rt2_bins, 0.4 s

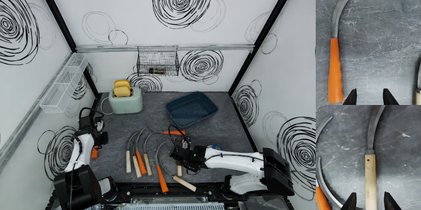R 153 -78 83, 37 8 -92, -10 -99 -13, 36. L 262 382 108, 38 1 -92, 13 -99 4, 33. Camera -125 61 883, 65 -1 -76, -1 -100 0

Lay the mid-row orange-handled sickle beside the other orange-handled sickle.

0 128 128 128 126 127 128 150 128 128 128 128 128 128 164
